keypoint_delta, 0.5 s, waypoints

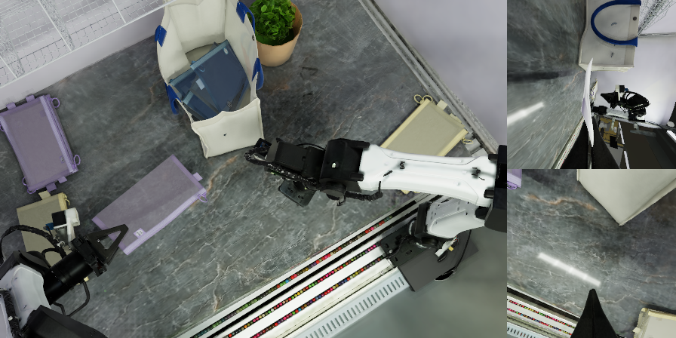R 80 887 210, -24 96 16, 53 -1 85, 0. L -274 882 99, 70 27 66, 19 -96 19, 3. Camera 1010, 0 97 26, 100 0 0

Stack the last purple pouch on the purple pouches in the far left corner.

R549450594524506502533506494 L502499499500507496501498498
